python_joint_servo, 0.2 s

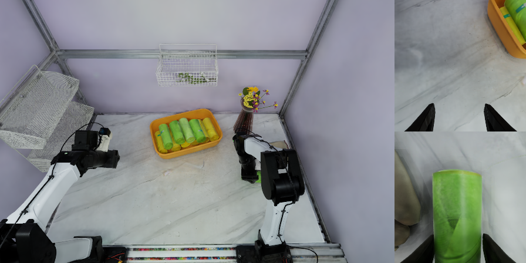R joints 7 111 72 -57 19 108, 321 -316 27, -7 -33 -94, -98 18 1, 57. L joints -1 74 58 -39 2 4, 338 293 167, 56 -5 -83, -9 -100 0, 58. Camera -114 -58 883, 63 -1 -77, -1 -100 0
right.servo_j([0.125, 1.937, 1.255, -0.993, 0.335, 1.890])
right.gripper.move(0.057)
left.servo_j([-0.010, 1.293, 1.007, -0.684, 0.042, 0.066])
left.gripper.move(0.058)

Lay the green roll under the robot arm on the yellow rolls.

right.gripper.move(0.035)
